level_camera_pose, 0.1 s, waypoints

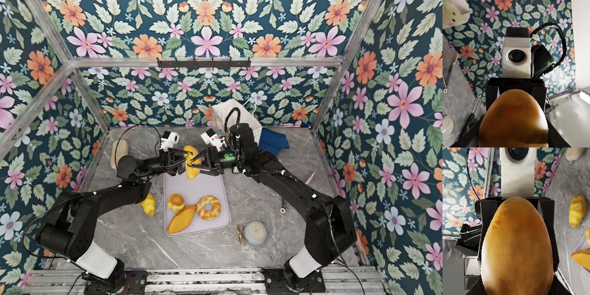R -88 585 402, -97 21 -11, 17 94 28, 50. L -99 578 430, 97 -21 11, -17 -94 -28, 51. Camera 893, 0 77 63, 100 0 0
R478646351403521489517594528050 L475645358597479511483406472051

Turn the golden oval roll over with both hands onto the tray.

R478646351403521489517595528045 L475645358597478512482406472045
